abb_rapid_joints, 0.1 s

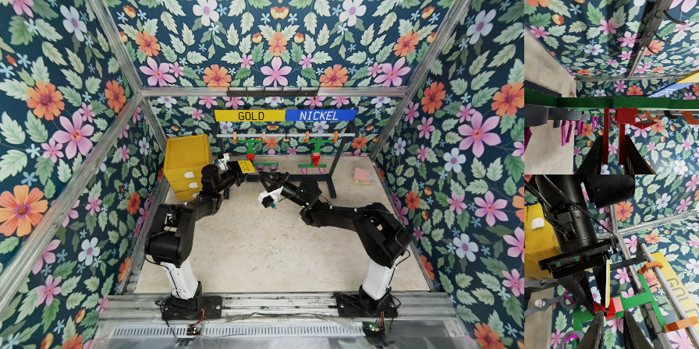R joints 36 106 58 59 -23 -73, 387 61 263, 50 86 15, 12 -24 96, 20. L joints -11 103 55 52 39 -90, 467 108 242, 64 -76 4, -5 0 100, 16. Camera -117 68 886, 63 -1 -77, -1 -100 0
T_ROB_R: MoveAbsJ [36.4,106.4,57.8,58.9,-23.3,-72.9], vmax, fine, tool0;
T_ROB_R: g_MoveTo 20.0;
T_ROB_L: MoveAbsJ [-11.0,103.3,55.4,51.8,39.2,-90.4], vmax, fine, tool0;
T_ROB_L: g_MoveTo 15.9;

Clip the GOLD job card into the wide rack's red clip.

T_ROB_R: MoveAbsJ [36.4,108.2,59.1,58.6,-22.9,-72.5], vmax, fine, tool0;
T_ROB_R: g_MoveTo 20.2;
T_ROB_L: g_MoveTo 1.9;
